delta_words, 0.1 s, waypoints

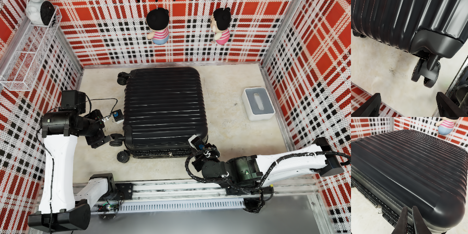R 58 705 291, -54 31 79, 78 -18 60, 9. L -269 676 337, 19 91 36, 42 26 -87, 72. Camera 930, 0 86 50, 100 1 0

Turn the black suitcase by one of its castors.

R down 11 near 6 tipaway 2 cw 6 tipleft 9 close 1 L right 4 up 11 away 2 tipaway 2 ccw 6 tipright 2 open 1
